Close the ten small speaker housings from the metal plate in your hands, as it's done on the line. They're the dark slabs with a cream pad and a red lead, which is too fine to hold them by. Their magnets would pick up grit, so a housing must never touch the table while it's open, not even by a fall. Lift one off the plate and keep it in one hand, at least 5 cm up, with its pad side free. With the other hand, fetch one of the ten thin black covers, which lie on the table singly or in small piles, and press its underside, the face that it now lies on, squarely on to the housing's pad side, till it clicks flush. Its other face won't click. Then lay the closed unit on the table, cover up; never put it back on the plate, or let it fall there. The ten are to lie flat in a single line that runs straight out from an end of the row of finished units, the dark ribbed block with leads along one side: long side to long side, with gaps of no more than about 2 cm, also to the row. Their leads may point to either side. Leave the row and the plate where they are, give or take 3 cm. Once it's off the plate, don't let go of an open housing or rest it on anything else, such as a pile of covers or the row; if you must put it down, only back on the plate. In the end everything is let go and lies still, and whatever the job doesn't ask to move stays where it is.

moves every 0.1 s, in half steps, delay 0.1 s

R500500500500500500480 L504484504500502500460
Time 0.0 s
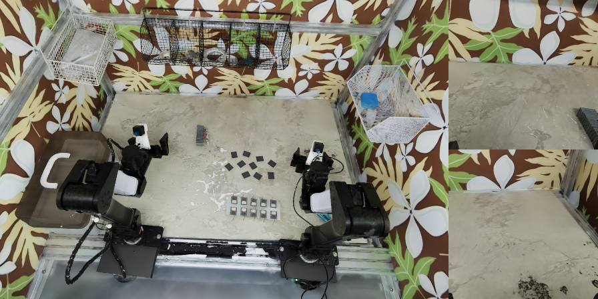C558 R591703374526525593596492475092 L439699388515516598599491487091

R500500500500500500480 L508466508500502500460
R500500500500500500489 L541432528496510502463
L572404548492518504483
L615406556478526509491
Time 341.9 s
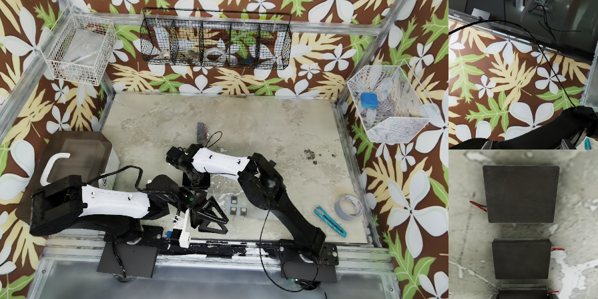C558 R481730343503600497600497504034 L509663291583483446500596471043

R494500502
R494498502
R494498502
R494498502
R490482504504500506519
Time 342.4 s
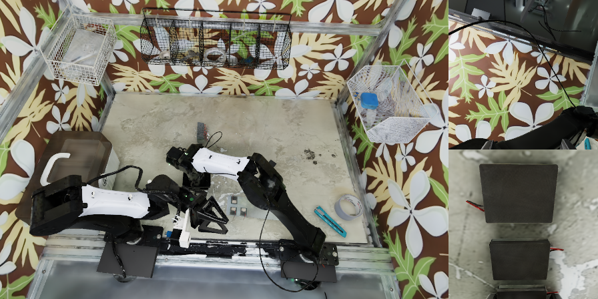C558 R481731343504600497600497504034 L509663291583483446500596471043

R488468507504500510519
R490420506509492514510
R494374508511484519500
R524334499517454523500
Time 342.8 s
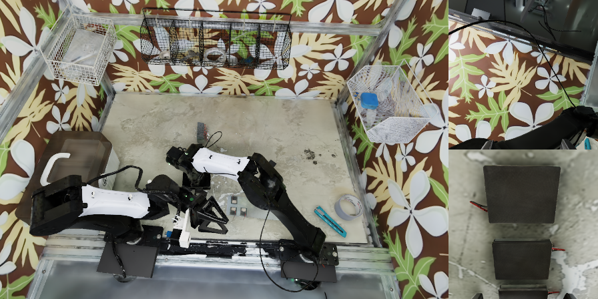C558 R481729343503600498600498505052 L509663291583483446500596471043

R554312489521428525500
R585338474525408519500
R602378467527398515500
R608432461528392507500
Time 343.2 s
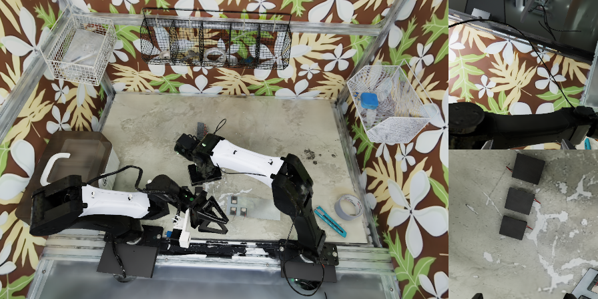C558 R490704340490599506593507536052 L509663291583483446500596471043

R602460459532388506500
R596482457536386508500
R590494459541386512500
R582518460545390512500
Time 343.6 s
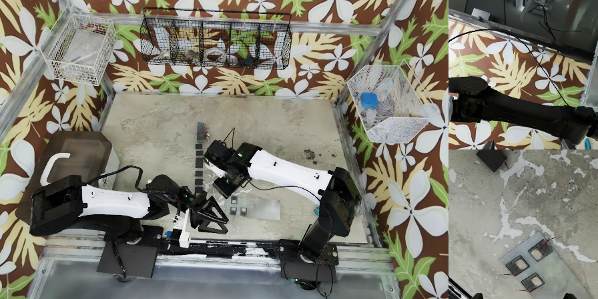C558 R511701331487599510563500578052 L509663291583483446500596471043

R572538462545394510500
R543556476532416504500
R518562493520440501500
R492548506510464500500
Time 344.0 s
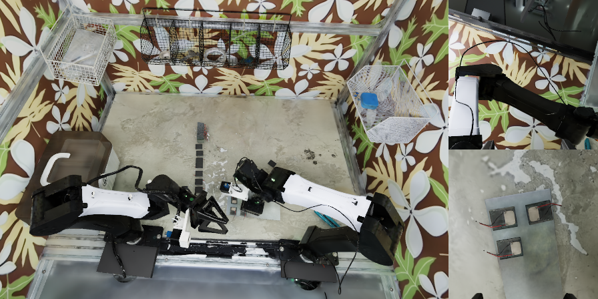C558 R527710322482597515522489597052 L509663291583483446500596471043

R488536509504478500500
R486516509502488502500
R488504507504494504500
R490498504504496506500
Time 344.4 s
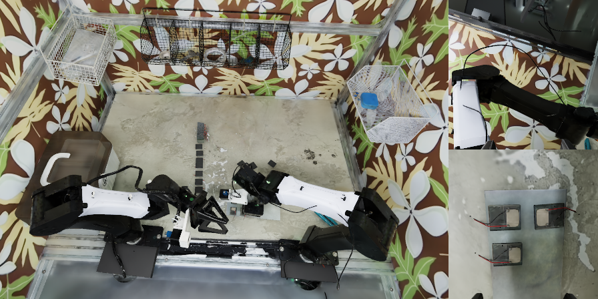C558 R527716322484598514511487599052 L509663291583483446500596471043

R492496502502496506500
R494496502502498506500
R494498500502498506500
R496498502
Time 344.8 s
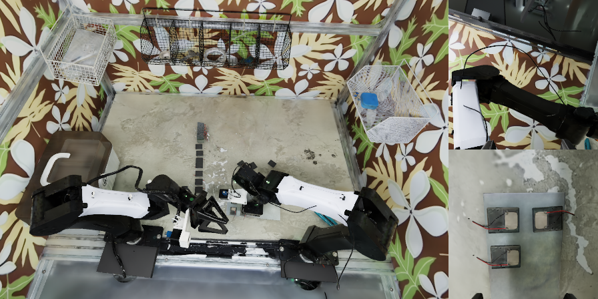C558 R526716323483597515510487599052 L509663291583483446500596471043

R496496500
R496492502
R496494500
hold
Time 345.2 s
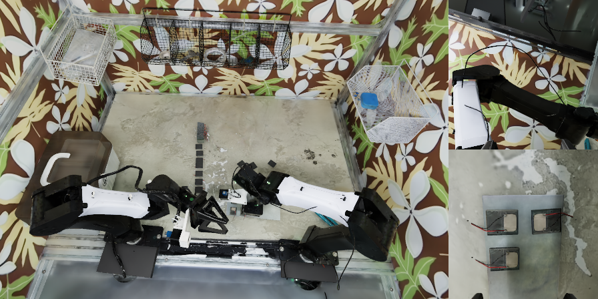C558 R526716323482597516510486599052 L509663291583483446500596470043

hold
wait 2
R492512496494500494492
R482522495492502490492
R480538493485502483500
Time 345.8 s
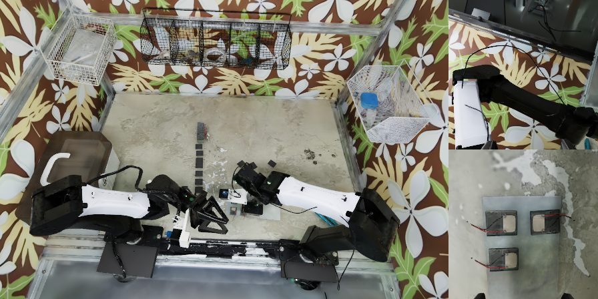C558 R526717323482597515510486599047 L509663291583483446500596470043

R476544493485502481500
R482540493487502483500
R492536490489502485500
R498528492491502486500
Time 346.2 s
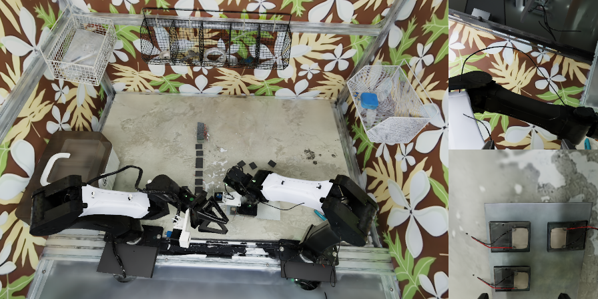C558 R524725322492599507509493599045 L509663291583483446500596470043

R498522494493502488500
R498516496494502490500
R498514496496502490500
R498512496496502492500
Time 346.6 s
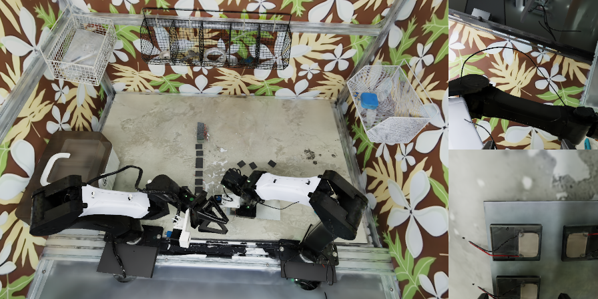C558 R525729321498600504509497600045 L509663291583483446500596470043

R498512496496500492500
R498510496496500492500
R498510496496500492500
R498508498498500494500
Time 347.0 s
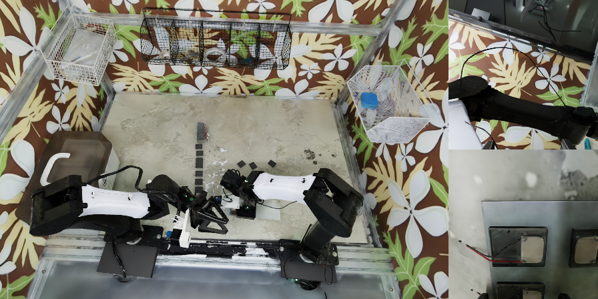C558 R526730320500600502509498600045 L509663291583483446500596470043

R498508498
R496506498
R496506498
R496506498
R496506498
R496506498
R498506498
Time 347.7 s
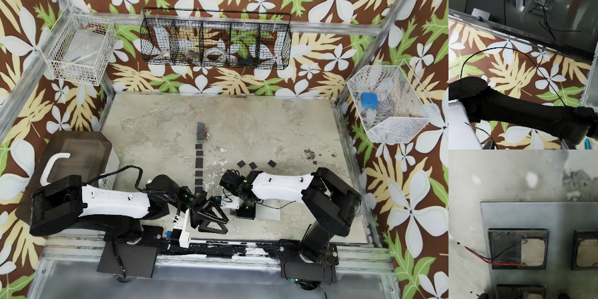C558 R526731320502600501509499600045 L509663291583483446500596470043

R498506498
R498506498
R498506498
R498506498
R500506496
R500506496
R500506496
R500506496498500500486 L500500500500500500522
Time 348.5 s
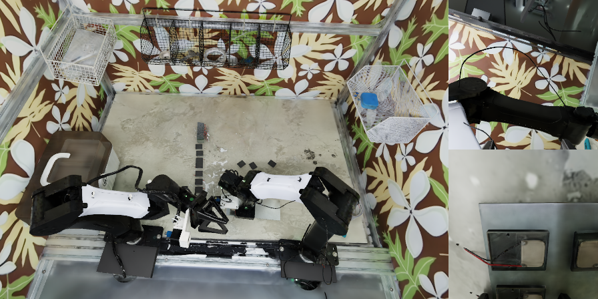C558 R526731320503600501510498600045 L509663291583483446500596470043

R500506496498500500486 L500500502500500500522
R500506496498500500491 L500500500500500500512
R502506502
R502506502
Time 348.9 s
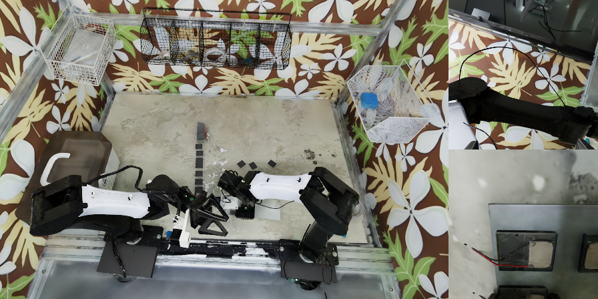C558 R526731320503600501509499600032 L509663291583483446500596470064

R502506502
R502506502500502500494
R502506502500502500494
R502506502
R502506502
R502506502
R502506502
R496492506504500506487
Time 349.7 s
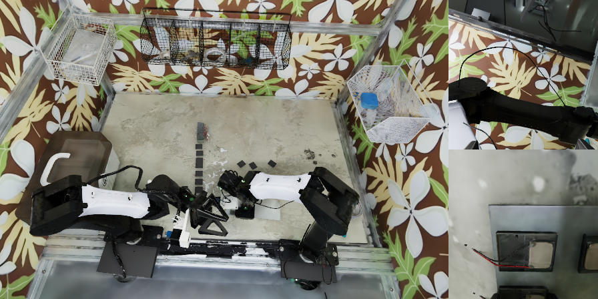C558 R525731320503600501509499600029 L509663291583483446500596470064

R491478510507500512487
R477436519511504521488 L499500516500494500500
R463394526514506533488 L500500532500488500500
R451354530507520556488 L494500572500474500500
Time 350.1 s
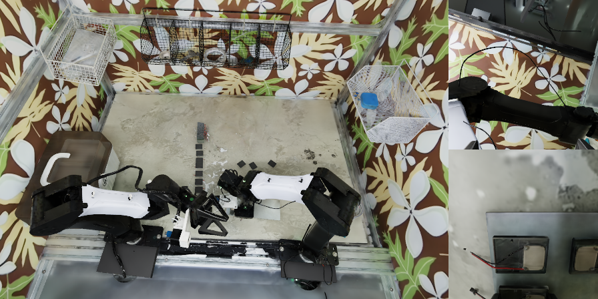C558 R523728321498600504509497600028 L509663291583483447500596470064

R446336533498534572490 L487500607500462500500
R457340528488540583490 L473500632500452500500
R463348520484538589490 L463506636498450502500
R467346512485528597490 L458512616496456504500
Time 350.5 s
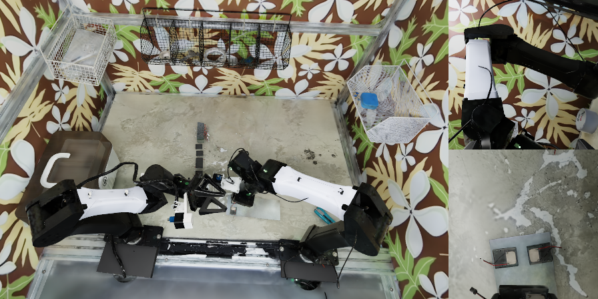C558 R516705327465593509525500597028 L507661310593482467509596473064

R468342508489522605490 L459518594496462504500
R480336497493510606490 L467518560496474504500
R487324489499502610490 L474518539494482504500
R493326472509488604490 L485516517494492504500
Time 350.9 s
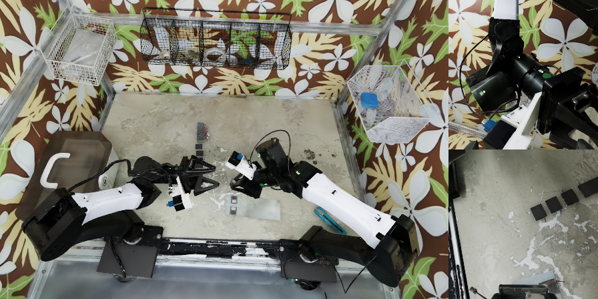C558 R514684330427567514535519592028 L501660326597481488516596476064

R498334460517480597490 L490518506494498506500
R476378463518478571490 L494520500494500506500
R459416474514482549490 L494518498494500504500
R455446488511488529490 L496516498494500504500
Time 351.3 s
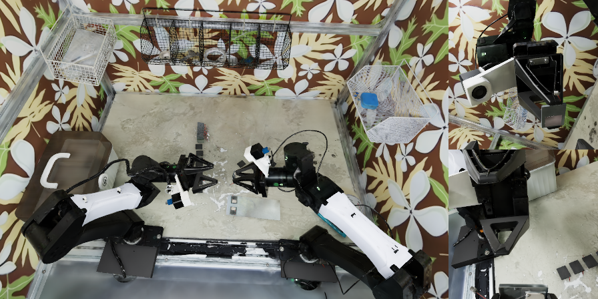C558 R512665326406530513522527594028 L500660328598481490516596476064

R462466494509494518490 L496516500494500504500
R482474501509500512490 L496514500
R496472502510504509490 L498510500
R502476506510506509490 L498506500
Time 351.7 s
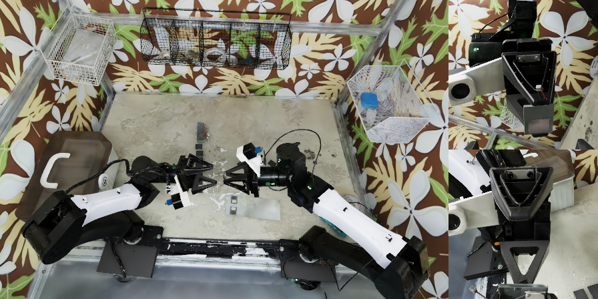C558 R506663325403524507514529595028 L500662328598483490514596474064

R504480506508504508490
R504482504508504508490
R504484502508504506490
R504486502506504504490
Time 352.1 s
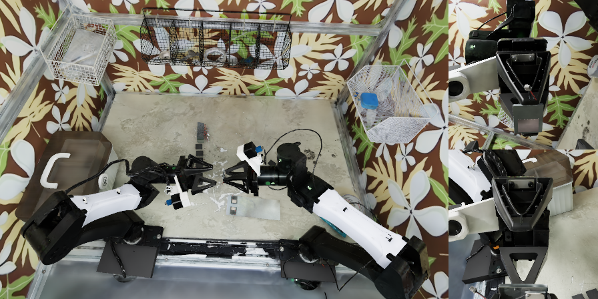C558 R506662325403522508514528595028 L499662328598483490514595474064

R504488502506502504490
R502494502
hold
hold
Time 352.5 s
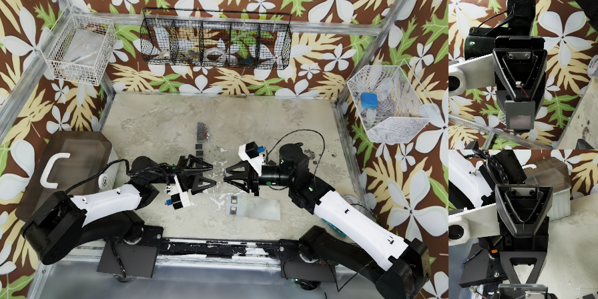C558 R506660325403520510515525596028 L499662328598483490514595474064

hold
R494504500
R486506501
R480508501
R476510501
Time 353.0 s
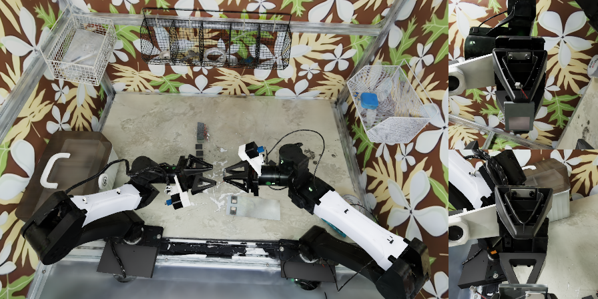C558 R506660325402520510515525596028 L499662328598483490514595474064

R476510501
R478508503
R480508503
R482506503
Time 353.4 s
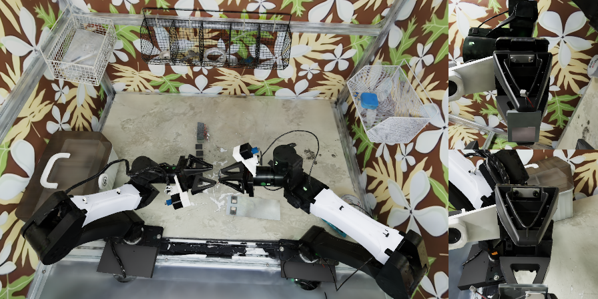C558 R502661325402520509514525596028 L499662328598483490514595474064

R482506503
R484506503
R484506503
R486504501
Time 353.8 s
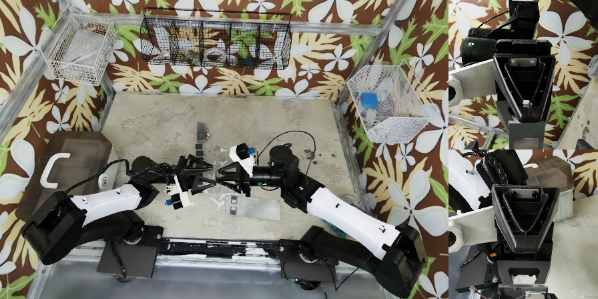C558 R500662325402520509514525596028 L499662328598483490514595474064

R488502501
R490502500
R492502500
R492502498
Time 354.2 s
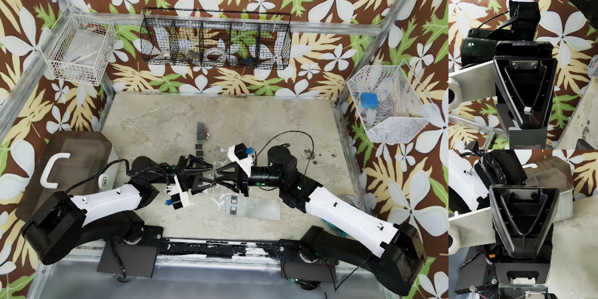C558 R499662326402520510514525596028 L499662328598483490514595474064

R494502498
R494502498
R496502498
R496502498
R496502500
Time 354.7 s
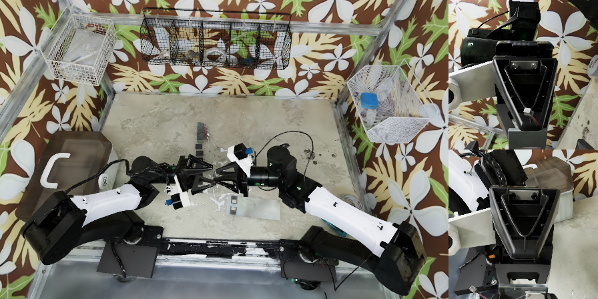C558 R499662326402520510514525596028 L499662328598483490514595474064

hold
hold
R498496500
R500494500
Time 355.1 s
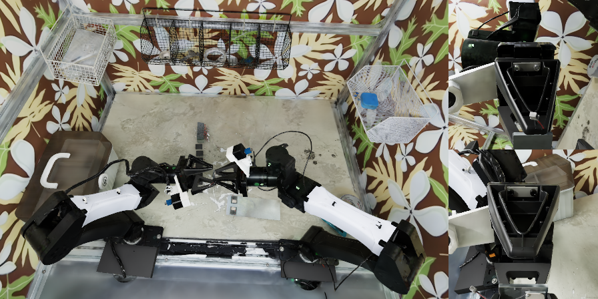C558 R498663326403521509514526596028 L499662328598483490514595474064

R500494500
R500494500
R500496500
R500494500 L500500500502498500460
R500496500 L500500500502500500460
R500496500 L500500500502500500464
L500498500502498500484
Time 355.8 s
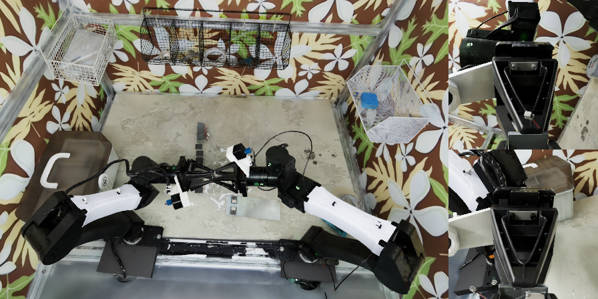C558 R498663326402520509514525596028 L499663328598483490514595473023

L500498500502498500488
L500498500502498500488
L502498500502498498488
hold
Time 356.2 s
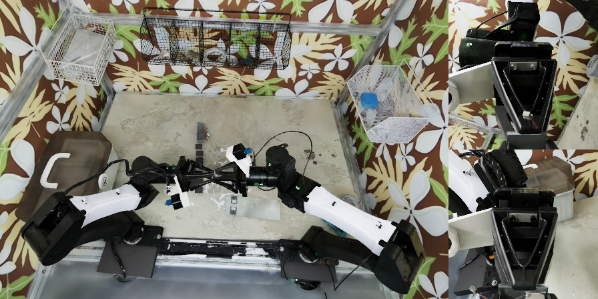C558 R498662326402520509514525596028 L499663328598484490513595473022

hold
hold
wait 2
L500498504
L500498504
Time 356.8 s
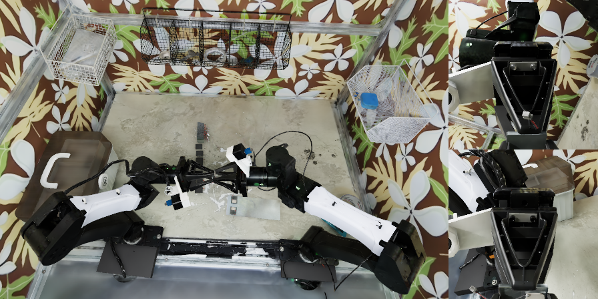C558 R498663325402520509514525596028 L499663328598483491514595474022

L500498504
L500498504
L500498504
L500498504
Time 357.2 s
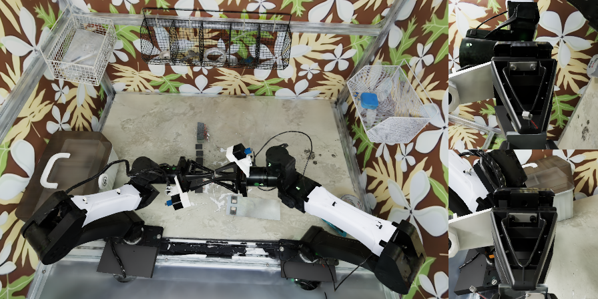C558 R498663326403520509514525596028 L499663328598483491514596474022

L500498502
L498498502
R500500500500500500514 L498498502
R500500500500500500507
hold
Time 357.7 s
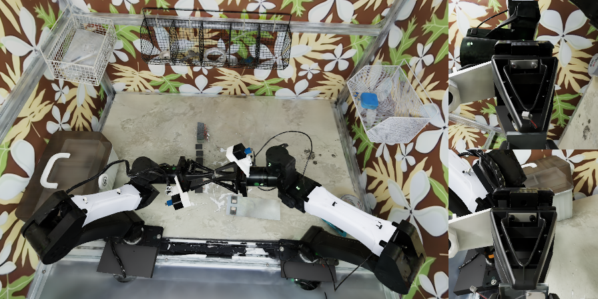C558 R498663326403520510515525596031 L499663328598483491514596474022

L500502492498506502490
L500502492498506504490
L500502492498506504490
L502504492498506504490
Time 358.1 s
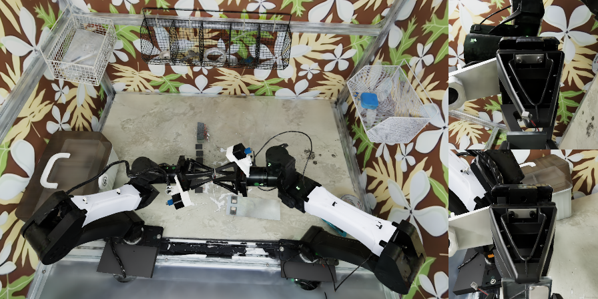C558 R499663326403521510515525596035 L499662329598482494516596475022

R514494497500500500519 L502506492498506504490
R530492497500500500519 L502506494498506502490
R552490505498504496511 L502502496
R567494519494508490500
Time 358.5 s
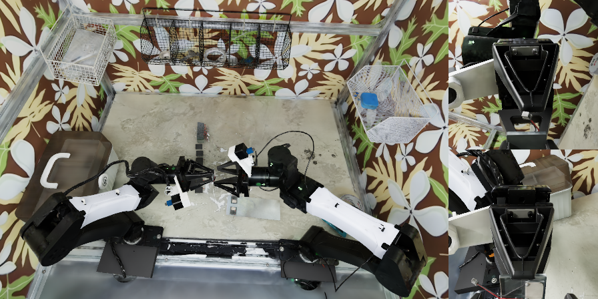C558 R501662326403521511516526595054 L499662328598483492514596474022

R553518565481522471500
R533540604470534453500 L500496500
R523572631463542436500 L500496502
R529612643456548420500 L500496502
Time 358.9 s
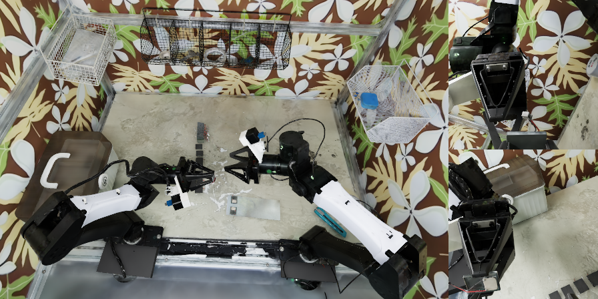C558 R508658338407531522531529590054 L499663328598484491514596474022

R547646634455548410500 L500496502
R560648619461544406500 L500496500
R573656602465536400500
R583664590465530396500
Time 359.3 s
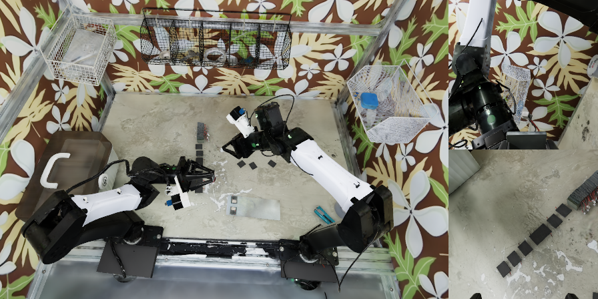C558 R509675363434569530563528573054 L499663328598483490514595474022

R591668568467522400500
R595666549469516403500
R581644518474508425500
R562620503479502447500
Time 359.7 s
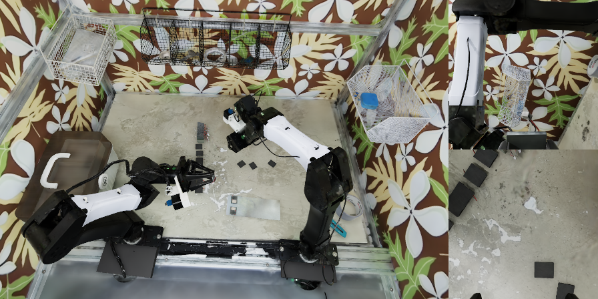C558 R517700376475594522579506561054 L499663328598483490514595474022

R546584490484498467500
R531560488487498477500
R523544487489498483500
R521534487489498487500
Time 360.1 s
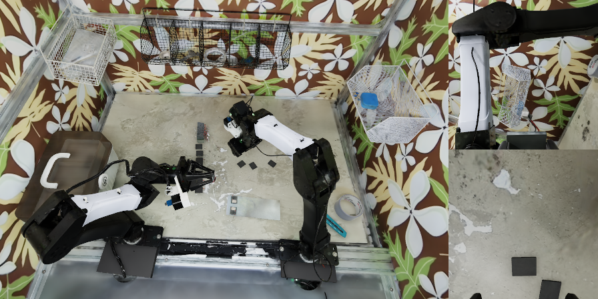C558 R521711377489598517579499561054 L499663328598483490514595474022

R519526487491498488500
R517522487492498490500
R517522487494498490500
R517522487494498490500
R515522489494498492500
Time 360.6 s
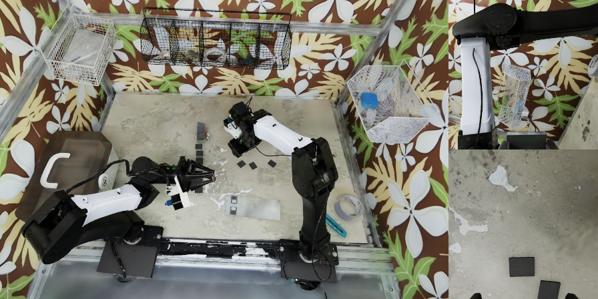C558 R522712377490598516579498561054 L499663328598483491514595474022

R513520487494498492500
R509516490494498494500
R506510492
R502502496
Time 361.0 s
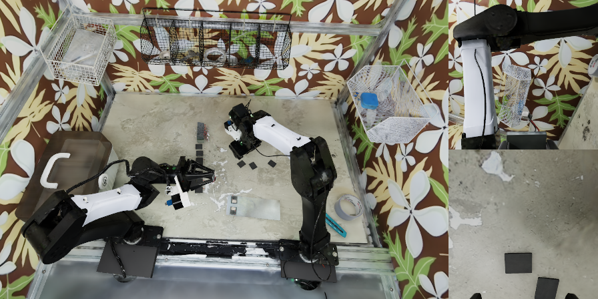C558 R524714376493599513579497562054 L499663328598483491514595474022

hold
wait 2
R498514500498500498492
R496528498494498496492
R498552494488498493500
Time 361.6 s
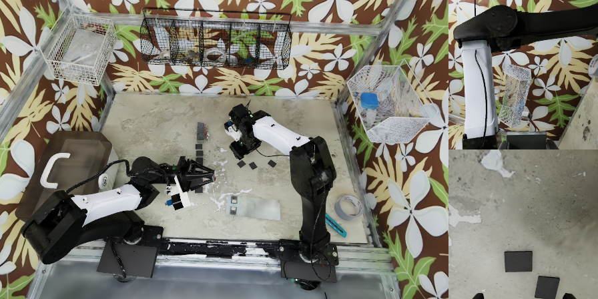C558 R524715376494599512578497562049 L499662328598483491514595474022

R498568492484498491500
R498560492486498493500
R498544494490498495500
R496524500494498498500
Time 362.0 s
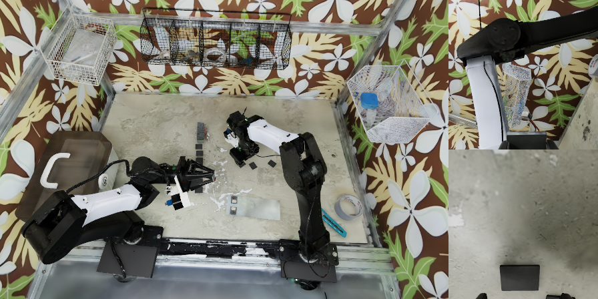C558 R525727373500600502578498562047 L499662328598483491514595474022

R494516502496498498500
R494514502
R492510502
R492504504500500500500
